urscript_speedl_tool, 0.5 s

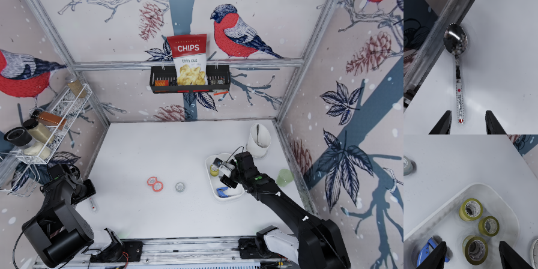R 100 758 409, -43 71 57, 52 -32 79, 59. L -532 813 325, -16 95 25, 82 -2 58, 37. Camera 886, -1 77 64, 100 1 0

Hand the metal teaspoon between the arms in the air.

speedl(in_tool([0.080, -0.103, -0.049, -0.81, 0.84, 0.43]), a=5) # right
rq_move(78) # right
speedl(in_tool([-0.009, -0.005, 0.018, 0.00, -0.03, 0.01]), a=5) # left
rq_move(143) # left
